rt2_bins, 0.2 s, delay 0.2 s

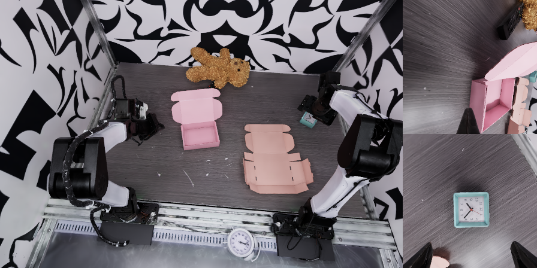R 430 -386 91, 33 -23 -92, -54 -84 1, 88. L 329 237 76, 49 -52 -70, 24 -69 68, 0. Camera -120 46 840, 49 3 -87, 8 -100 1

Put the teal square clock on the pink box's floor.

0 128 128 128 128 128 128 18 128 128 128 128 128 129 255
